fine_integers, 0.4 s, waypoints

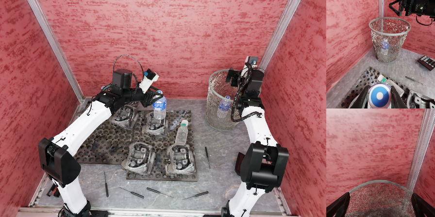R 561 -386 390, 99 -15 -4, -15 -99 0, 89. L 432 -2 352, 46 -81 -35, -87 -50 1, 29. Camera -134 -41 882, 67 2 -74, 3 -100 0
56083,-38583,39005,21813,-1578,21040,8942,43187,-227,35213,19024,-10912,13127,2885

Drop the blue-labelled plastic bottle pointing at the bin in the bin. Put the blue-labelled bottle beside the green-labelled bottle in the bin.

51176,-30141,37850,23683,2977,22964,9000,43188,-228,35211,19024,-10912,13127,1367
